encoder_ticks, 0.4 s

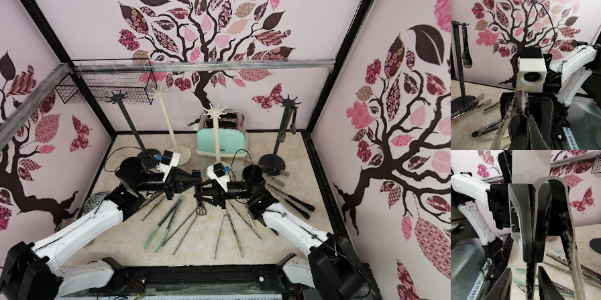R joints 31 73 40 33 -60 11, 210 -2 287, -3 100 0, 98 3 -18, 30. L joints -31 73 50 25 58 -14, 224 -4 335, 1 -100 1, -98 0 19, 3. Camera -108 -95 883, 64 0 -77, -2 -100 -2
2401,2878,2504,2425,1366,2176,30,1691,2876,2618,2334,2711,1890,3

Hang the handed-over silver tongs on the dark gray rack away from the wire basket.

2402,2888,2520,2428,1383,2172,26,1691,2876,2618,2334,2711,1890,0
